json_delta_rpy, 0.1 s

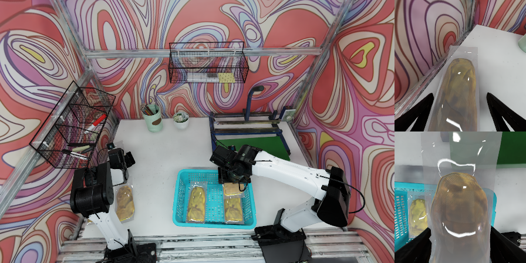R 205 -135 156, 28 -7 -96, -12 -99 4, 77. L 441 400 49, 76 33 -57, 39 -92 0, 92. Camera -142 52 880, 65 -8 -75, -13 -99 -1

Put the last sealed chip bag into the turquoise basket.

{"right": {"position": {"x": -6.0, "y": 7.4, "z": -2.2}, "grip": 0.39}}
